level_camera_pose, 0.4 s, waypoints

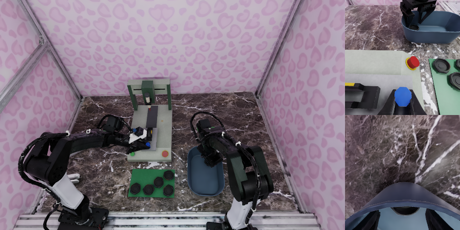R 150 859 413, 12 99 9, 52 1 -86, 62. L -149 804 457, 88 48 0, 1 0 -100, 19. Camera 898, -3 78 62, 100 3 0
R537715353512599509552501414062 L463701364588548500501500400019

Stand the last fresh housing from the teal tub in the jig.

R538716352512599506554499416061 L463701364588548500501500400013
